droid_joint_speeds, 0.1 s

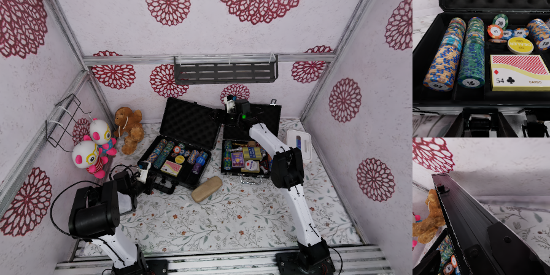R joints 18 149 136 -16 -27 31, 636 -17 170, 61 68 -41, 35 -70 -63, 91. L joints 14 103 26 41 33 21, 381 305 40, 80 -37 -47, -42 -91 0, 35. Camera -95 71 868, 65 -3 -76, -5 -100 0

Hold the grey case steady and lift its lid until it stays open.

[0.02, -0.01, -0.01, 0.01, 0.02, 0.01, 0.02, 0.00, 0.00, 0.00, 0.00, 0.00, 0.00, 0.79]
